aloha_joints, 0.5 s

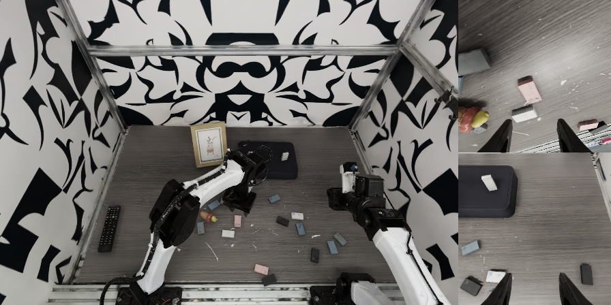R joints -1 54 43 -34 -1 0, 289 -309 172, 71 -1 -71, -1 -100 0, 46. L joints -42 123 103 -74 7 -19, 266 16 77, -16 -3 -99, -40 -91 10, 46. Camera -112 65 900, 62 -1 -79, -1 -100 1
[-0.734, 2.140, 1.806, -1.298, 0.121, -0.323, 0.51, -0.023, 0.941, 0.749, -0.596, -0.021, -0.001, 0.51]

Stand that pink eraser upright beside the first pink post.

[-0.719, 2.255, 1.883, -1.373, 0.148, -0.624, 0.51, -0.023, 0.941, 0.749, -0.596, -0.021, -0.001, 0.51]
